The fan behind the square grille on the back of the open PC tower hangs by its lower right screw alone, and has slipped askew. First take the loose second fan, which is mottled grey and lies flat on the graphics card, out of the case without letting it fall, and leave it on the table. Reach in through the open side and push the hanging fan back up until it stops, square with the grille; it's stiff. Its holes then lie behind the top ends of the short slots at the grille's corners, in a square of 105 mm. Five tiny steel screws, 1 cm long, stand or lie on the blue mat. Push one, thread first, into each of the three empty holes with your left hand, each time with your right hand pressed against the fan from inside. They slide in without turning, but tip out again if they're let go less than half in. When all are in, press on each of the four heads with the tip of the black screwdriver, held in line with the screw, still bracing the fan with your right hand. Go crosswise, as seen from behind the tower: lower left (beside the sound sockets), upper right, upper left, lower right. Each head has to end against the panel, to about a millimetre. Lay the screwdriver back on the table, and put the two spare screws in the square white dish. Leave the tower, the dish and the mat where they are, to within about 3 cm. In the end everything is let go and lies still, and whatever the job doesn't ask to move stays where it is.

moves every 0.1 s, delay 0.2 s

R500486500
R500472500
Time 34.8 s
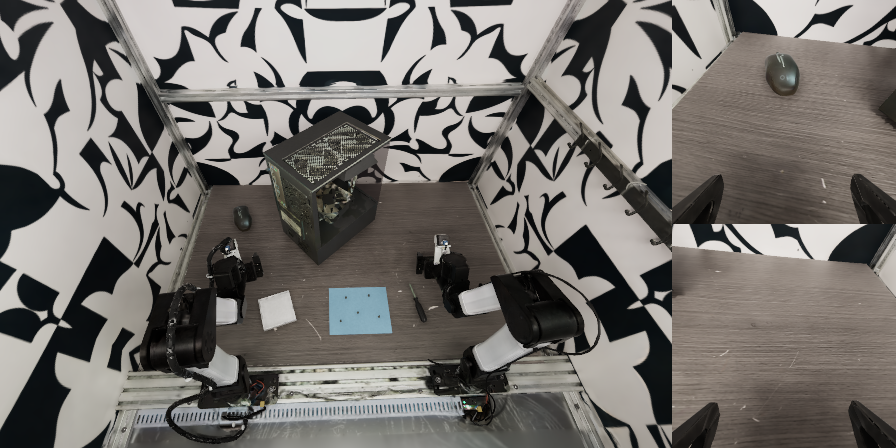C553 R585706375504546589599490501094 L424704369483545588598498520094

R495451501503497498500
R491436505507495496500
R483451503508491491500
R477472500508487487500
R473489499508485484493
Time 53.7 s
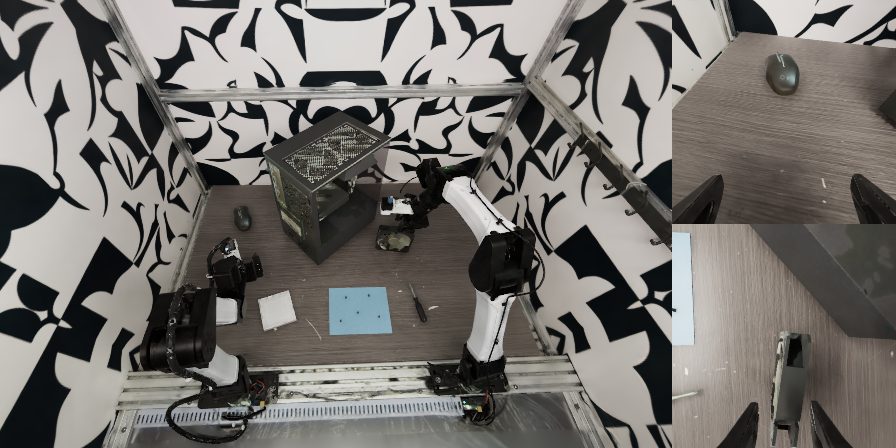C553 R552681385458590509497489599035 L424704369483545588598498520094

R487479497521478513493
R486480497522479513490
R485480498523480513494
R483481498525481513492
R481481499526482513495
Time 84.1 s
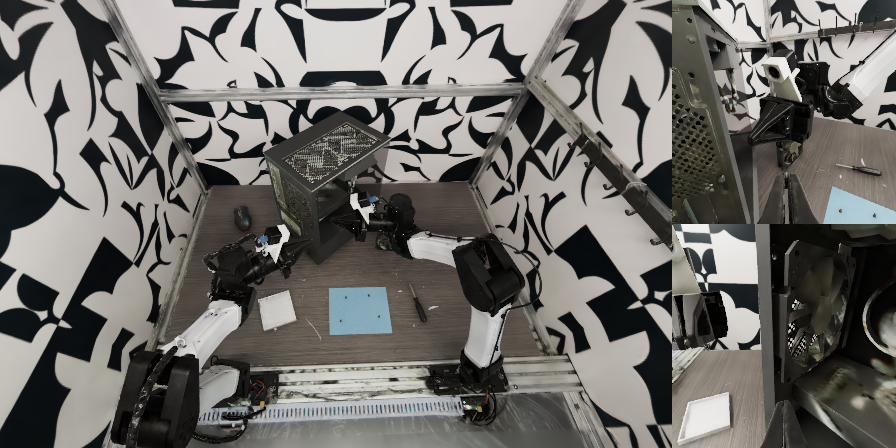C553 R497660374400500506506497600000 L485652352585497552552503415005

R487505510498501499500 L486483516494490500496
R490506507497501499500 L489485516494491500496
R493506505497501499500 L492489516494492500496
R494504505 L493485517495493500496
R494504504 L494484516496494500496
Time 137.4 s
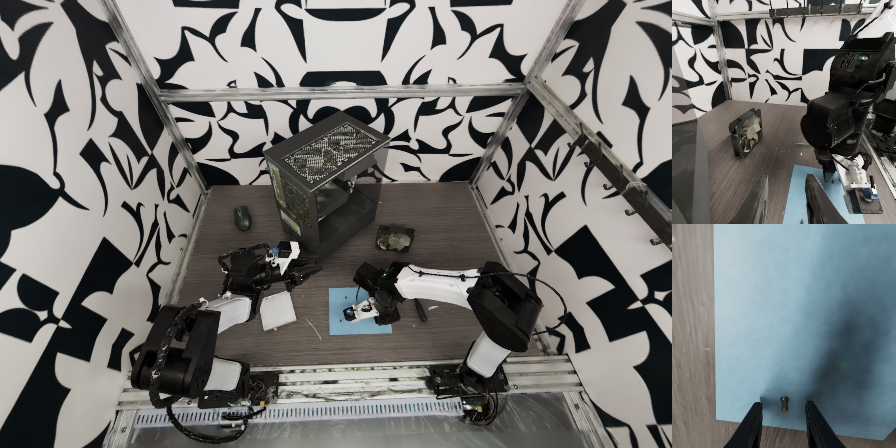C553 R536718325501600500477500597032 L492668344597501524524499403029

hold
hold
hold
R500500500500499500468
R500500500500499500468
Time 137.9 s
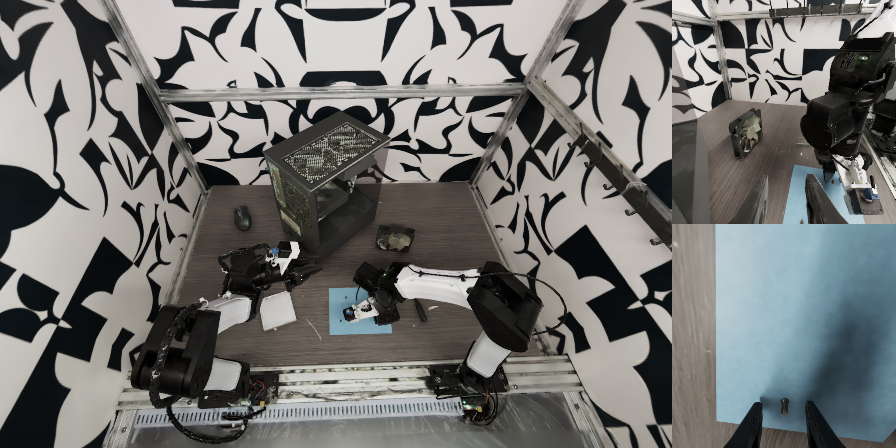C553 R536718325500600500477500597032 L492668344597501524524499403029

R500500500500499500487
hold
hold
hold
R500488500
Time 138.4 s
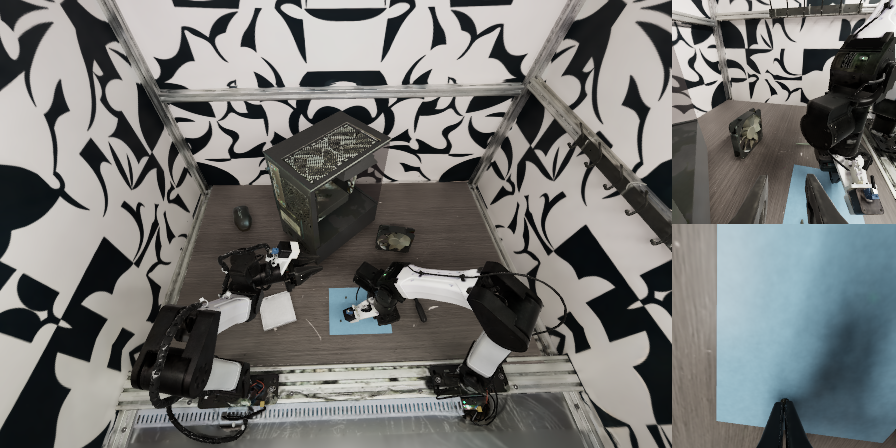C553 R536718325500600499476501597003 L492668344597501524524499403029

R500476500
R494460503499500506497
R486447507499500513497
R480448511497501521497
R478456510495500525497
R477465509494499527497
R473468508494498528497
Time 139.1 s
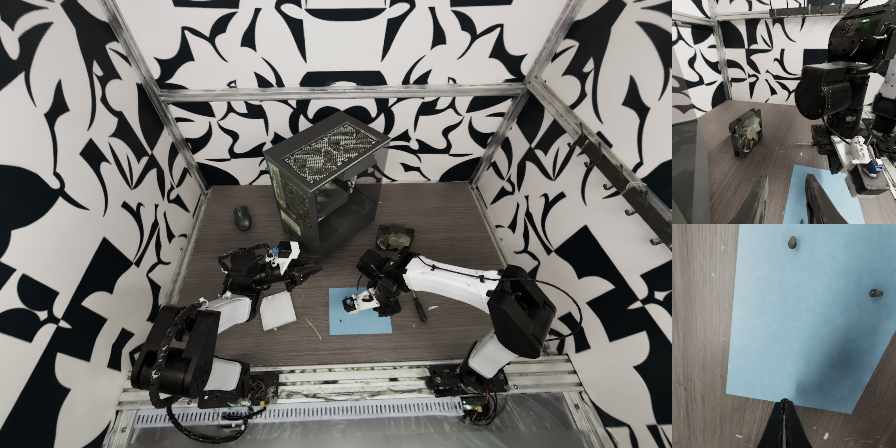C553 R533707327489599497477500597003 L492668344597501524524499403029

R468464510495498531497
R465461512496498533497
R463458514497498535497
R463456515497498535497
R463455515498498536497
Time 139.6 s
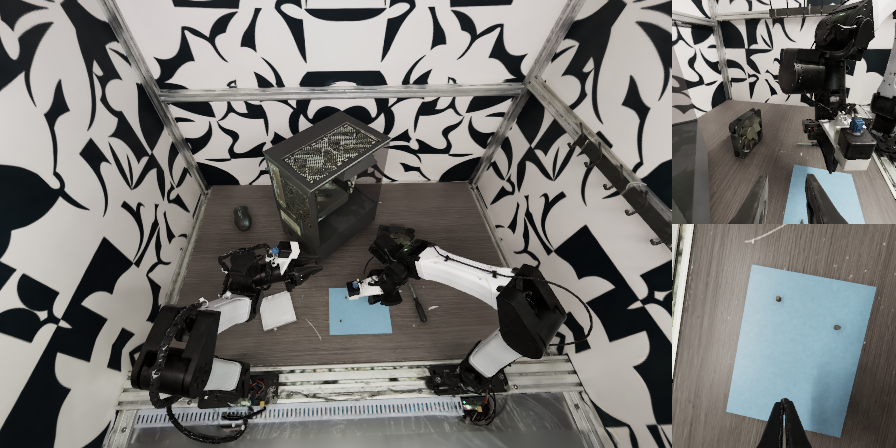C553 R527701330462591486478506597003 L492668344597501524524499403029

R463454516498498536497
R463454515498499535497
R465456515497499535497
R466458514495499534497
R468461514494499534497
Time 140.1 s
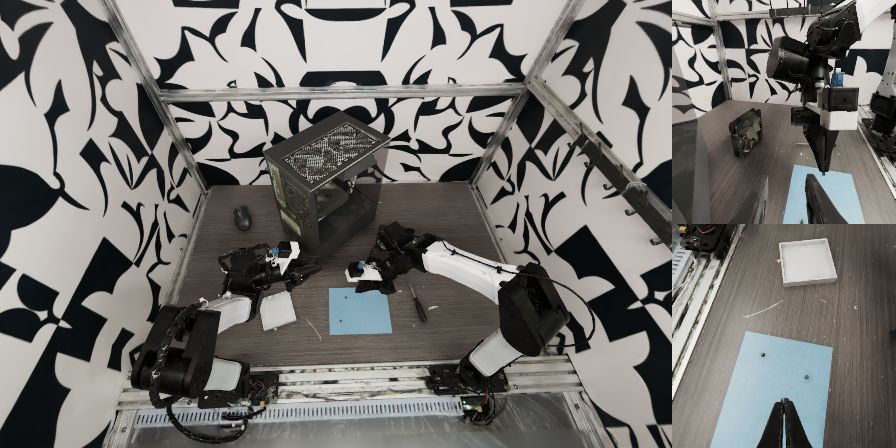C553 R517690335432571482477502597003 L492668344597501524524499403029

R470464512493499533497
R471462512493498533497
R472459514494498534497
R472456515495498534497
R476457514496499532497
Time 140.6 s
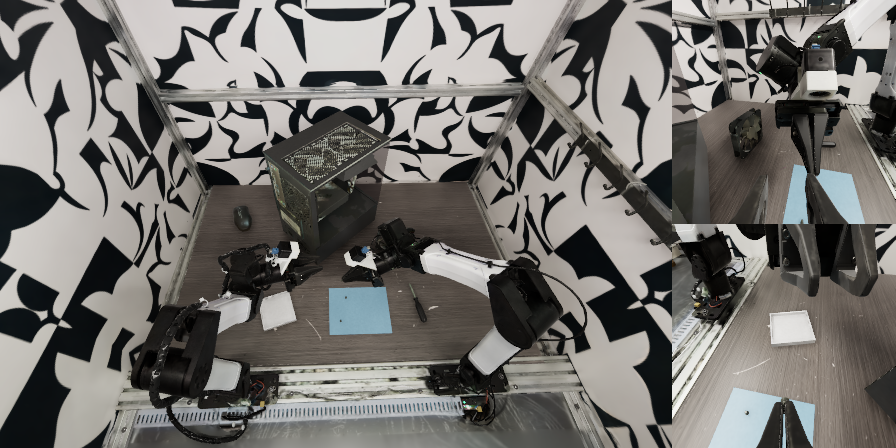C553 R506682339412541479478502597003 L492668344597501524524499403029

R478457512497498530497
R483458509500498525497
R487460506502498521497
R493465501504498515497
R496473498504498510497
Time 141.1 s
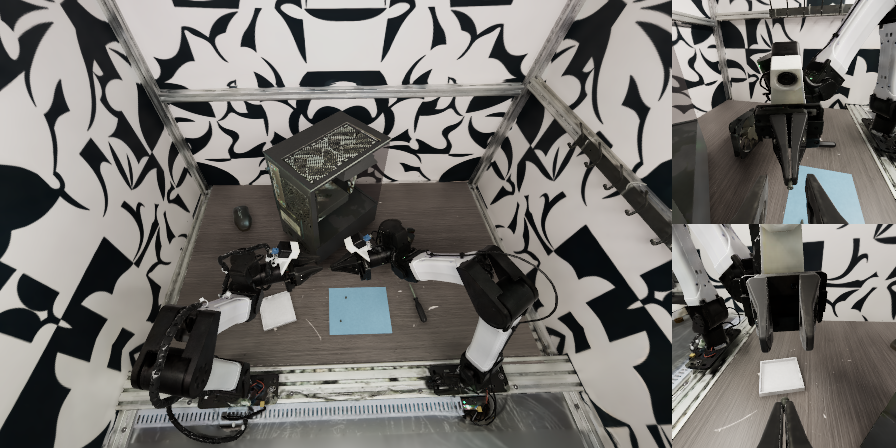C553 R498676345403511478479505598003 L492668344597501524524499403029

R498480496503499507497
R498486497502499505497
R498490497502499504497
R498491497502499503497
R498494498
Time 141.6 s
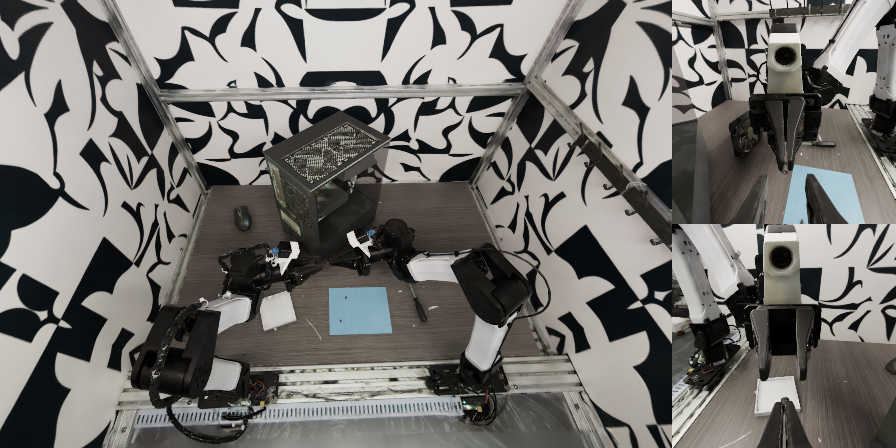C553 R498670346403503477477502597003 L492668344597501524524499403029

R499496499
R499497500
hold
hold
hold
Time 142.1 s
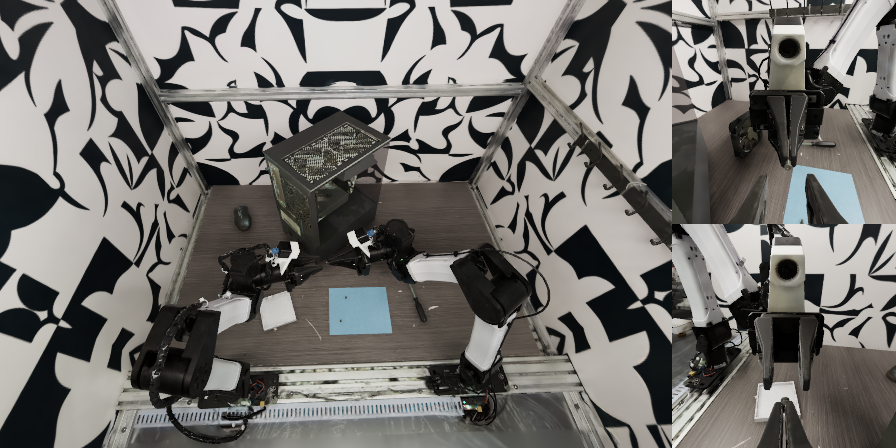C553 R497668345403501476476500597003 L492668344597501524524499403029

L503501501
L506501501
L506501501
L507501502
L507502504
L509502504
L508502505
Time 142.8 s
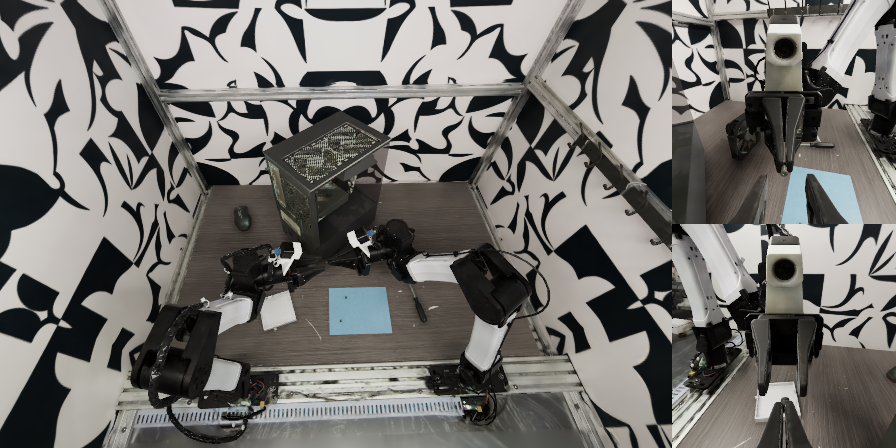C553 R497668345403501476476500597003 L494668343597501523523499403029

L505500505
L503499505
L502498505
L502498504
L501498504
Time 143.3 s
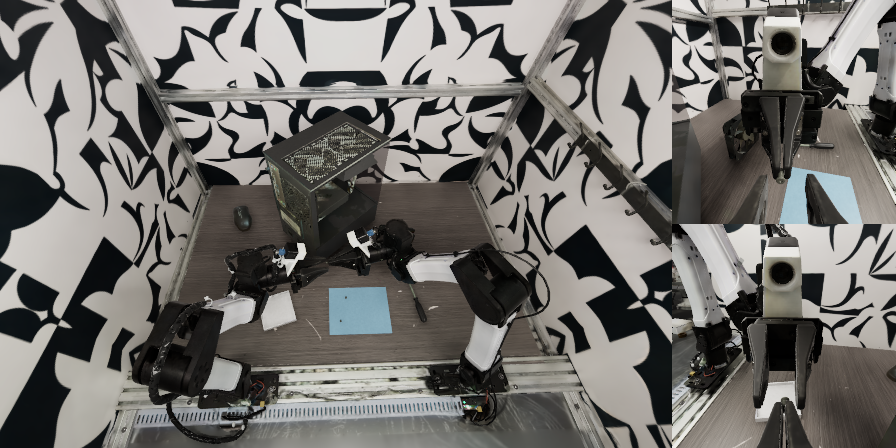C553 R497668345403501476476500597003 L496669343597502523523498403029

L501498504
L501498504
L501497503
L501497502
hold
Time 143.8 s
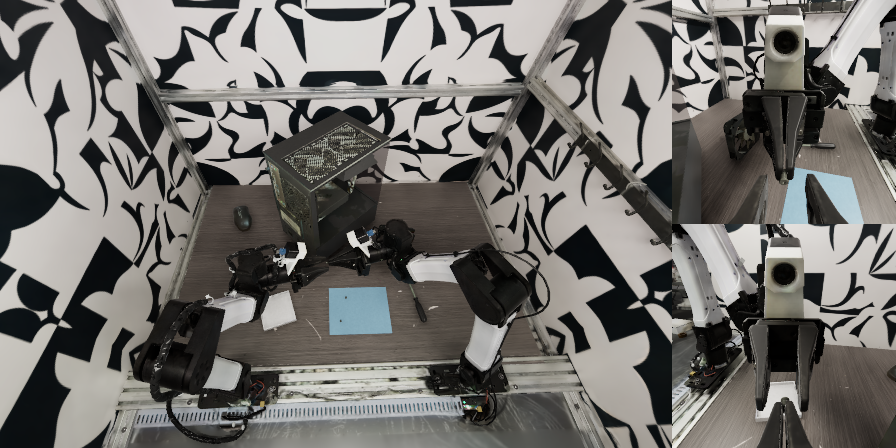C553 R497669345403501476476501597003 L496669344597502523523498403029

hold
hold
hold
L500501500500500500471
L500501500500500500471
L500500500500500500489
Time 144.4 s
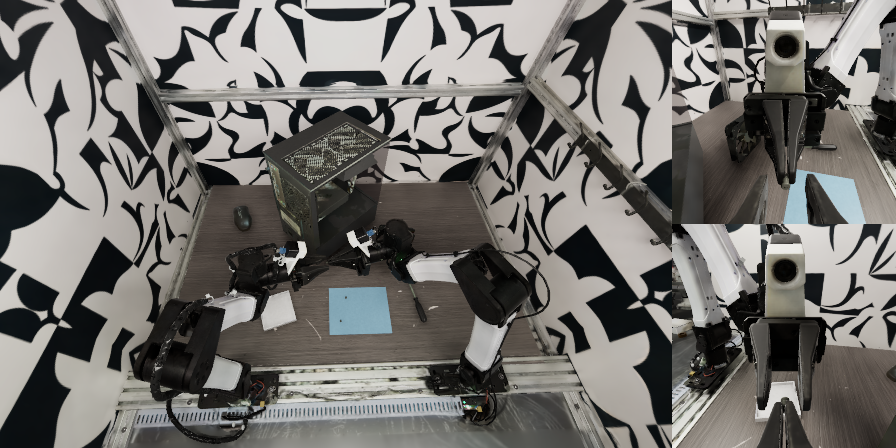C553 R497668345403501476476500597003 L496668344597501523523499403021

hold
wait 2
R500499500500500500514
R500499500500500500511
R500500500500500500508
hold
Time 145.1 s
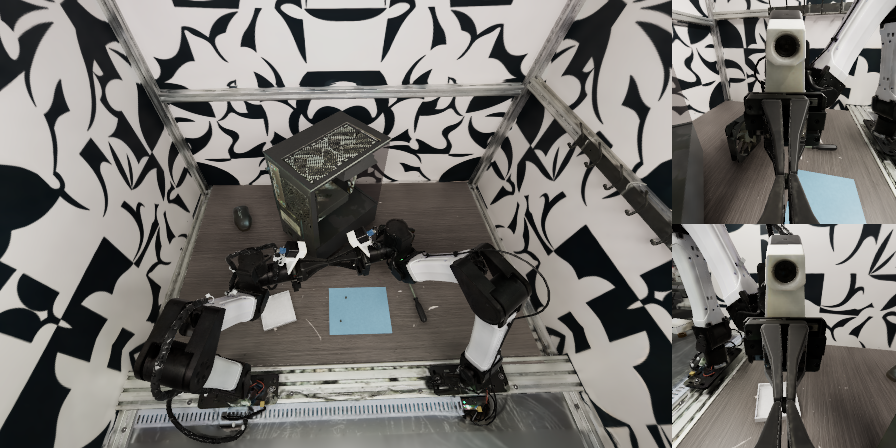C553 R497668345403501476476500597010 L496668344597501523523499403005

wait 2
R509500502
R517500504
R523497516500505500500
R528494527500508500500
R524495524500508500500
R517494528499510500493 L495499503500497500496
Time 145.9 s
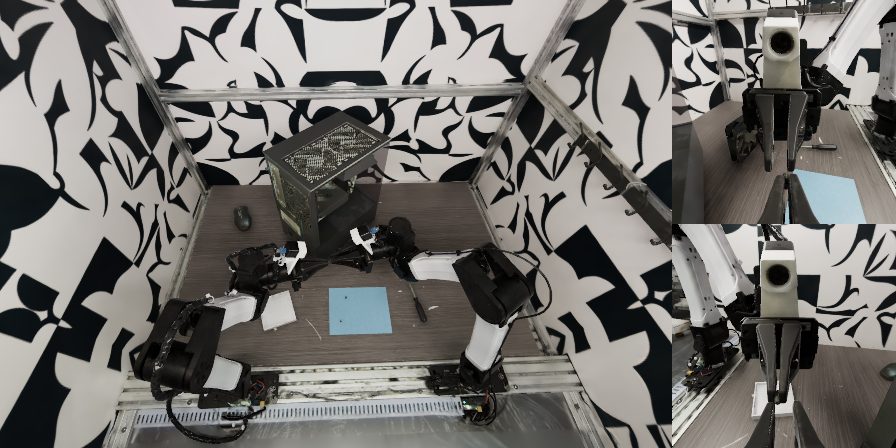C553 R500667348402501479479499598014 L496668344597501523523499403005

R510491532499512500493 L491498506500493500496
R508487539499514500500 L487498508500491499496
R501486546499516500495 L482496511500487499496
R494489548498516500495 L476497514499483499496
R489494546497515500500 L474497513499482500496
